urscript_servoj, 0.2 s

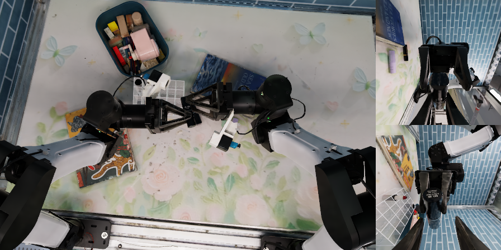R joints 23 116 56 61 -73 -90, 339 13 180, -9 100 1, -1 -1 100, 49. L joints -21 106 38 69 64 -91, 306 23 172, 8 -100 0, 1 0 100, 19. Camera 152 5 750, 23 2 -97, 9 -100 0
servoj([0.4040, 2.0235, 0.9846, 1.0568, -1.2673, -1.5721]) # right
rq_move(114) # right
servoj([-0.3626, 1.8578, 0.6663, 1.1970, 1.1252, -1.5918]) # left
rq_move(199) # left

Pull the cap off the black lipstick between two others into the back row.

servoj([0.4292, 2.0154, 0.9722, 1.0443, -1.2195, -1.5804]) # right
rq_move(112) # right
servoj([-0.3631, 1.8484, 0.6730, 1.1874, 1.1247, -1.5830]) # left
rq_move(217) # left
